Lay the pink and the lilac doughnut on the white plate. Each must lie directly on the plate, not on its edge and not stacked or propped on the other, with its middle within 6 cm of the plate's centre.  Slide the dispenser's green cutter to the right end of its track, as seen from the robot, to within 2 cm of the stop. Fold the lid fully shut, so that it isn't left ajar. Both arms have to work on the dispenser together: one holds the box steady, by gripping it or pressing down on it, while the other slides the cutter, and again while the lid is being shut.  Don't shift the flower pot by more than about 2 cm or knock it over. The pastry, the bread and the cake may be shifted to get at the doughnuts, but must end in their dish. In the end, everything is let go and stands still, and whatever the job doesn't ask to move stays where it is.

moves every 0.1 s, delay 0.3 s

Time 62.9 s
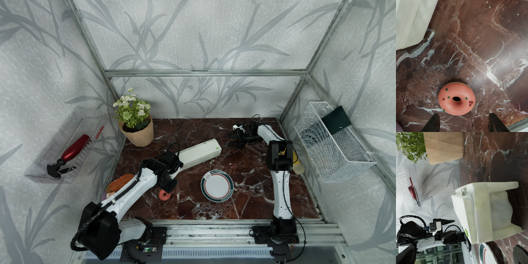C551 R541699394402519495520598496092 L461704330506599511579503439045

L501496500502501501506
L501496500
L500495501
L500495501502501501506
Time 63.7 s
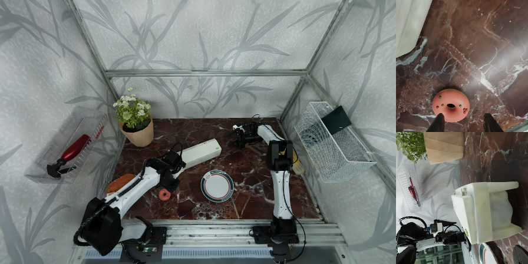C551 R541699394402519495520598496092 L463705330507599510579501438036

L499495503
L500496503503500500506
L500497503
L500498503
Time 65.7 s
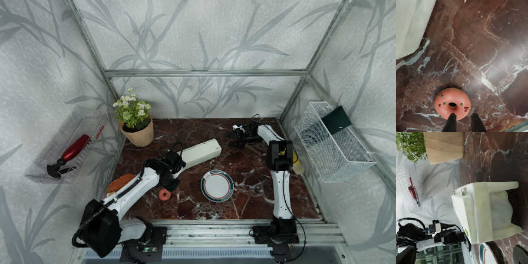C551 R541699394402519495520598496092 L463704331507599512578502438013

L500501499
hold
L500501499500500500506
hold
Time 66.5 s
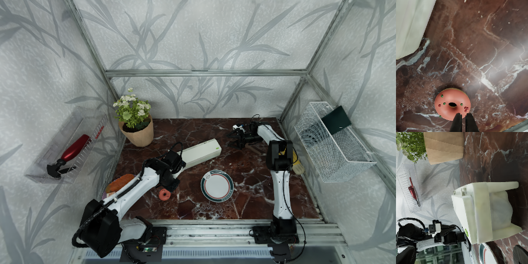C551 R541699394402519495520598496092 L463704331507599512578502438004

L499501499499500500506
hold
L492506496497499501540
L485511493496499502540
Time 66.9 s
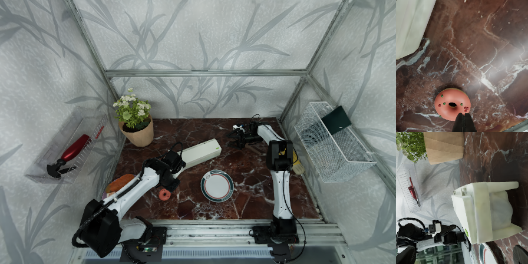C551 R541699394402519495520598496092 L463704331507599512578502438000

L478515491494498503540
L476515491494498503539
L478515492495499502531
L480516492495500502512
L486518496497501501500
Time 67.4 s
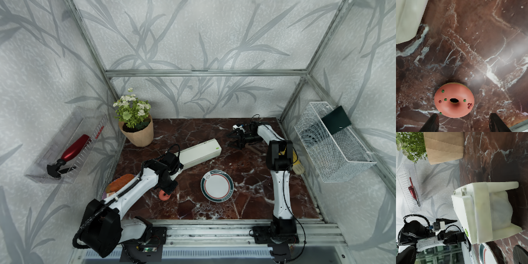C551 R541699394402519495520598496092 L459707328504600507580501439057

L493520500
L498514502
L500514504
L500513505
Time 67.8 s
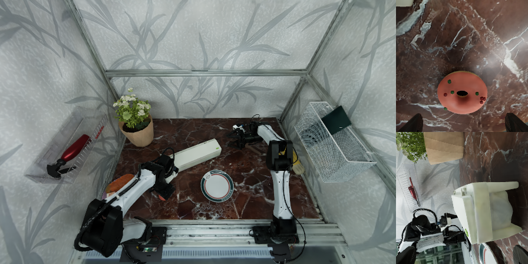C551 R541699394402519495520598496092 L453713325502600501580499441078

L500514504
L499511503
L500508504
L500508504
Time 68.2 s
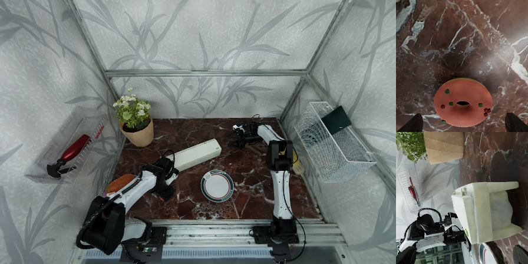C551 R541699394402519495519598496092 L452718325502600501580499439078

L499509503
L499510502
L499510502
L499508502
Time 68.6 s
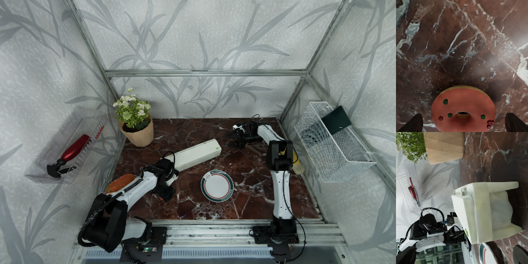C551 R541699394402519495520598496092 L453720325502600502580500439078

L499505502
L499502503
L499501502
L498501501
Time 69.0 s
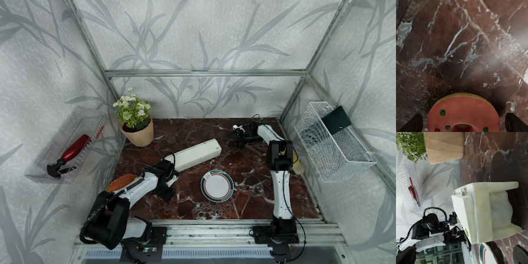C551 R541699394402519495519598496092 L453723325502600502580499439078

hold
hold
hold
hold
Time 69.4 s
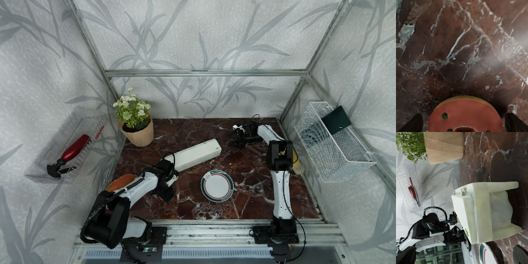C551 R541699394402519495519598496092 L452724326502600502580500440078

L501502500500499500495
L501504500500499500495
L500504500500499500492
L500502499500500500492
L500501499500500500492
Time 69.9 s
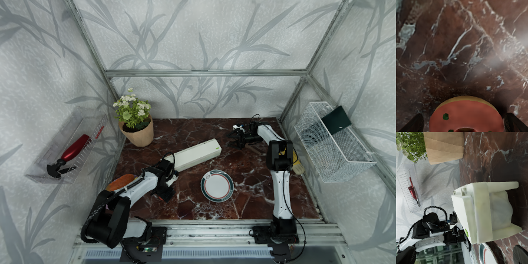C551 R541699394402519495519598496092 L452724326502600502580499440077

L500501499500500500492
L500490500500499500492
L501479500500499500492
L508461501500500500492
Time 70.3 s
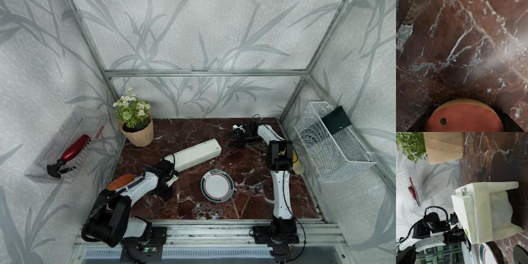C551 R541699394402519495519598496092 L452725326502600502580499440064

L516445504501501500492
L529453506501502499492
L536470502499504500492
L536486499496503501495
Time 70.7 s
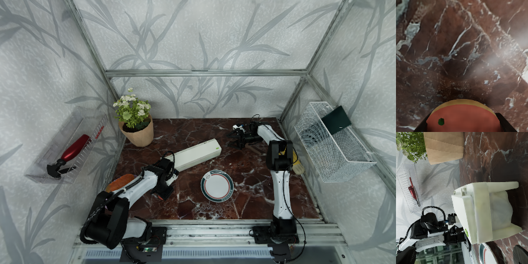C551 R541699394402519495519598496092 L453719327502600502580499440054

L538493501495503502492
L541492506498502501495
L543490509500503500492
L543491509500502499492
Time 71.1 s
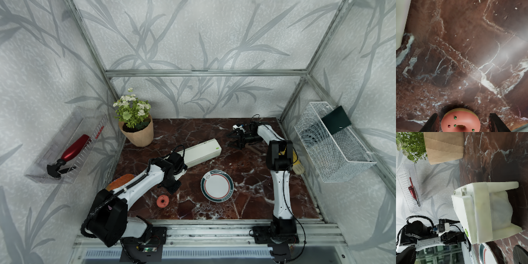C551 R541699394402519495519598496092 L465711330503600502575499434046

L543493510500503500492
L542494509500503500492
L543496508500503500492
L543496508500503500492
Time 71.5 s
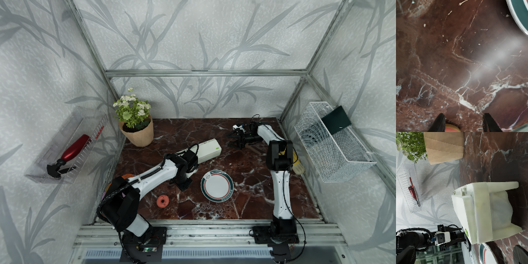C551 R541699394402519495519598496092 L478710333503600501572498430034

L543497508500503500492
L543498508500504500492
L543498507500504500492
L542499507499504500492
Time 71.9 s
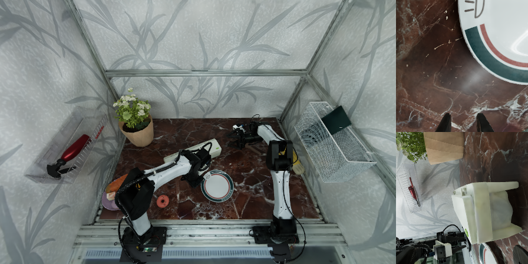C551 R541699394402519495519598496092 L492710336503600501568498427023

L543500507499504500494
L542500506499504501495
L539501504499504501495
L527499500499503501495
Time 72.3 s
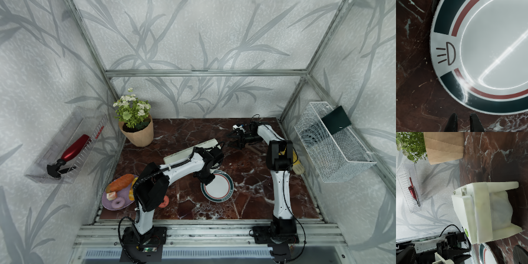C551 R541699394402519495519598496092 L506711340504600501564498423011

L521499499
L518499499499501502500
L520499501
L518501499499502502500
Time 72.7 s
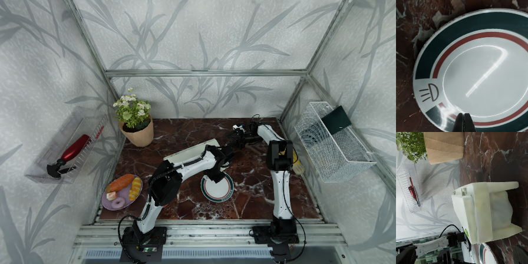C551 R541699394402519495519598496092 L518712343505600501561497420000

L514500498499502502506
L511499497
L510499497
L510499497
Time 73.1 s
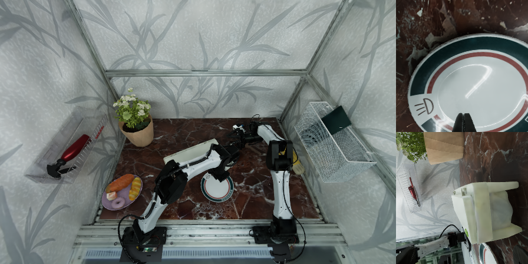C551 R541699394402519495519598496092 L524713345505600500560497420000

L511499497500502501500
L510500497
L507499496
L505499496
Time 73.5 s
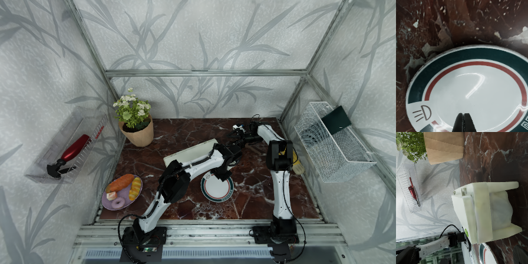C551 R541699394402519495519598496092 L527713346505600500559497419000

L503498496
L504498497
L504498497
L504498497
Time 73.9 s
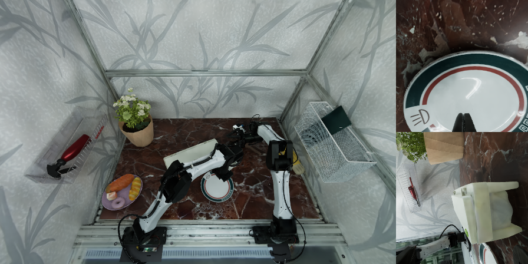C551 R541699394402519495519598496092 L528714346505600500558497419000

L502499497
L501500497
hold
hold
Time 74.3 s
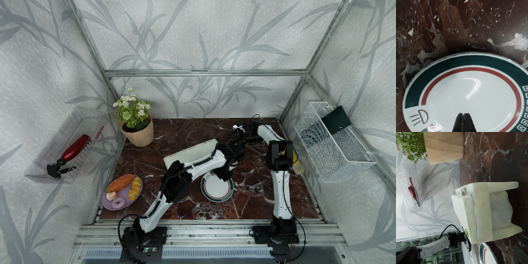C551 R541699394402519495519598496092 L529713345505600500558497418000

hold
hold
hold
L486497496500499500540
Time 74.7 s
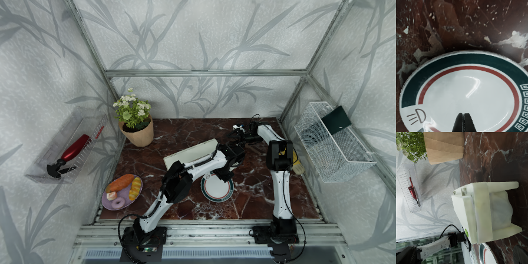C551 R541699394402519495519598496092 L529713345504600499557497418000

L472494491499497500540
L468492489499497500540
L467481491502497497537
L467477496504496495529
L462479495503495496511
L460482494503495496500
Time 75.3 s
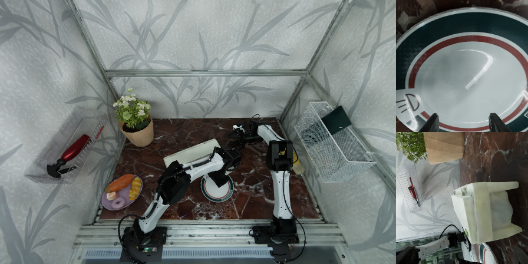C551 R541699394402519495519598496092 L521715339499600496558497419056

L460486492502496497500
L459488491502496497500
L460488491502496497500
L459489491502497497500
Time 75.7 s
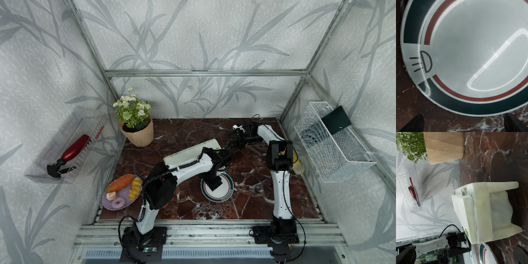C551 R541699394402519495519598496092 L509711336500600496562497421076

L459490490502497497500
L458492489502498498500
L457494488502498498500
L458495488502498498500
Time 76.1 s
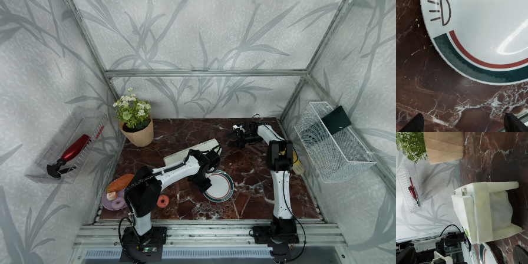C551 R541699394402519495519598496092 L496708332500600496566497425076

L457496488501498499500
L457497488501498499500
L457498486501498499500
L454500483500499500500
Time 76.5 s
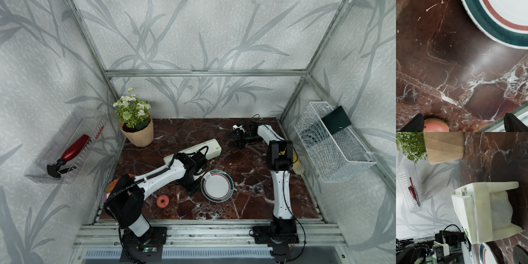C551 R541699394402519495519598496092 L484707328500600496569497427076

L455500482499499500500
L458501483499500501500
L468502486
L474503487499501501500
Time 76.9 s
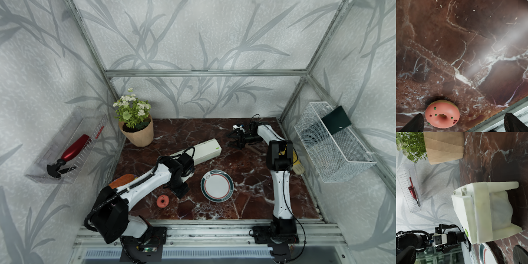C551 R541699394402519495519598496092 L470705324502600498572497431076

L476503488
L477503488
L479503488
L482503489499501500500
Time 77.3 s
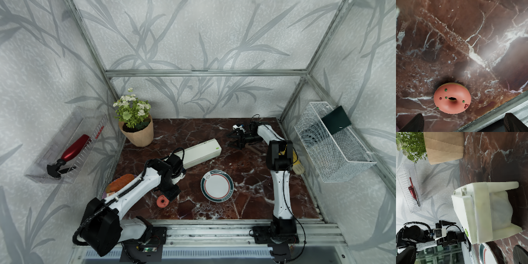C551 R541699394402519495519598496092 L461705321501600497574497433076

L484503490
L486503491
L487503491
L487504490
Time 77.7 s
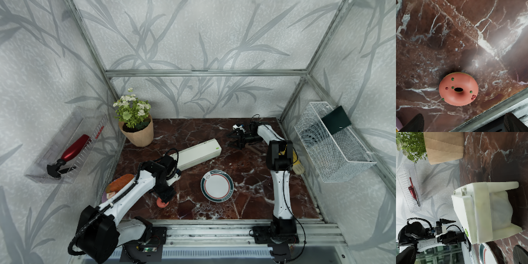C551 R541699394402519495519598496092 L455705319501600497575497433076

L488503491499501500500
L491503491
L494503493
L495503493
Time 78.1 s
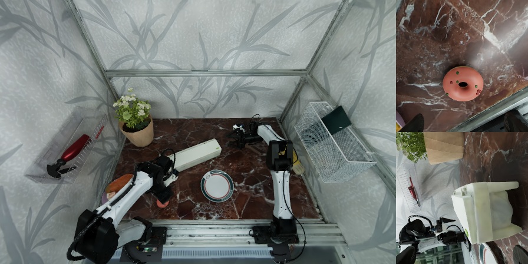C551 R541699394402519495519598496092 L452705319501600497575497434076

L496503493
L496503493
L497503494
L498502497
